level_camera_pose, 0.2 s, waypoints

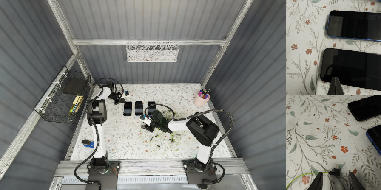R 0 856 396, -73 64 25, 33 0 94, 40. L -167 835 607, 59 79 14, 15 6 -99, 0. Camera 894, 0 77 63, 100 1 0
R500714349427564525533500594040 L458709402559579514515506401000

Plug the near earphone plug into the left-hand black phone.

R500714349427564526533500594040 L461709400563577509513501401000
